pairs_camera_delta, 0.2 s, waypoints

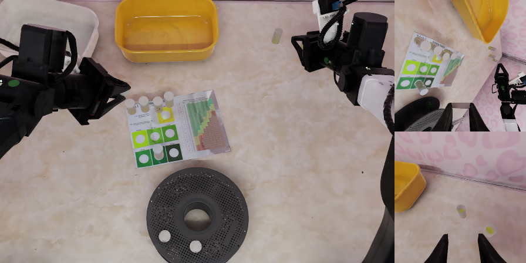R 237 -207 929, -42 -49 77, 90 -31 30, 38. L -143 -75 782, 59 -7 80, 48 -77 -42, 22. Camera 877, 2 -38 -92

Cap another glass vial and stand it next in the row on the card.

R: position x=+30 y=-6 z=+23 rotation rx=+6.9 ry=+3.1 rz=-0.7 grip=+1 | L: position x=+0 y=+22 z=+6 rotation rx=-19.7 ry=-1.1 rz=-7.0 grip=-22
